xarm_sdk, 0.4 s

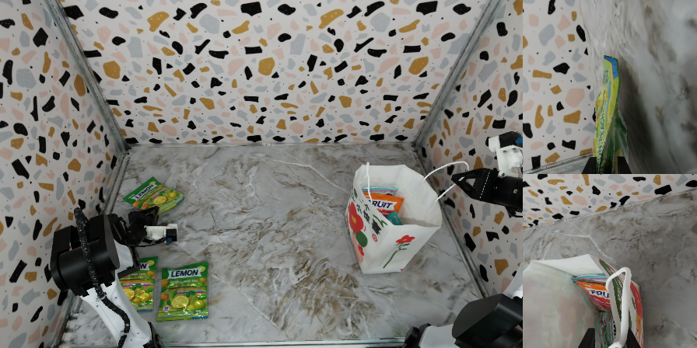R 313 -402 334, 75 32 -58, 8 -91 -40, 19. L 422 382 47, 91 -30 -30, -28 11 -95, 14. Camera -115 58 883, 63 -1 -77, -2 -100 0
right.set_servo_cartesian([312.7, -401.8, 334.3, -145.3, -45.6, -21.3])
right.set_gripper_position(178)
left.set_servo_cartesian([422.0, 381.9, 46.9, -107.7, 0.9, -108.5])
left.set_gripper_position(125)

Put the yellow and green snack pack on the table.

right.set_servo_cartesian([297.8, -406.7, 341.1, -144.8, -44.3, -21.7])
right.set_gripper_position(366)
left.set_servo_cartesian([456.0, 344.7, 75.5, -108.2, -7.3, -125.6])
left.set_gripper_position(107)
